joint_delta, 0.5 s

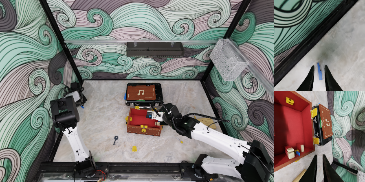R joints 45 70 45 -16 19 -53, 289 -95 180, 75 27 -60, 65 -14 75, 15. L joints 19 122 83 -25 -12 -22, 456 497 33, 35 34 -87, 69 -73 -1, 26. Camera -139 40 871, 65 1 -76, 0 -100 0

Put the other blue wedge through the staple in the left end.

R500500500500500500501 L506537537446520480499
